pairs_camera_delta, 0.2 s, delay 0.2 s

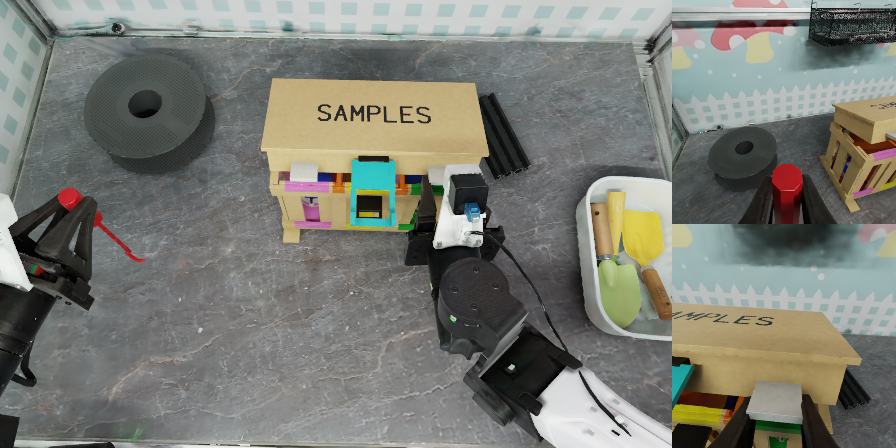R 126 -45 564, -3 -87 49, 100 -5 -3, 33. L -265 -15 477, 28 -85 44, 96 26 -10, 18. Camera 729, -1 -33 -94

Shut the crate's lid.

R: position x=+3 y=+23 z=+38 rotation rx=-4.1 ry=+2.1 rz=-1.2 grip=-4 | L: position x=+0 y=+0 z=+0 grip=-18
